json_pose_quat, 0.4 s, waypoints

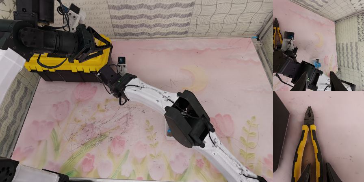R 456 126 19, 68 3 -73, -1 -100 -5, 29. L 370 143 329, 43 -66 -62, -9 -71 70, 41. Camera 6 4 703, 50 8 -86, 4 -100 -7
{"right": {"position": [0.456, 0.126, 0.019], "rotation": [0.020, -0.930, 0.011, -0.368], "gripper": 0.029}, "left": {"position": [0.370, 0.143, 0.329], "rotation": [0.377, 0.899, 0.043, 0.220], "gripper": 0.041}}

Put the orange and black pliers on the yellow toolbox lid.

{"right": {"gripper": 0.000}, "left": {"rotation": [0.376, 0.899, 0.044, 0.219], "gripper": 0.040}}
